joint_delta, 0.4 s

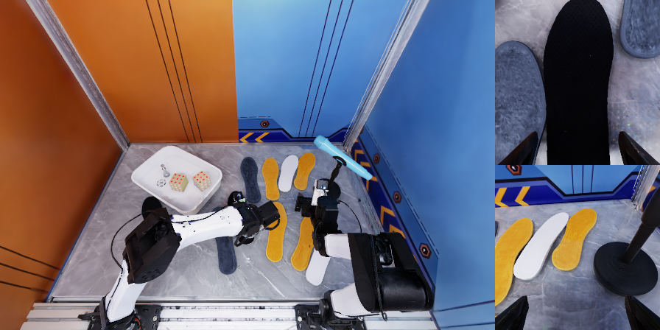R joints 1 89 21 43 5 3, 381 -313 81, 91 -8 -41, -9 -100 -1, 92. L joints -59 126 94 -49 -28 -72, 294 -42 33, 48 14 -87, 27 -96 0, 82. Camera -61 -64 788, 65 0 -76, 0 -100 -1

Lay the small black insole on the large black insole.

L501513470539503499501
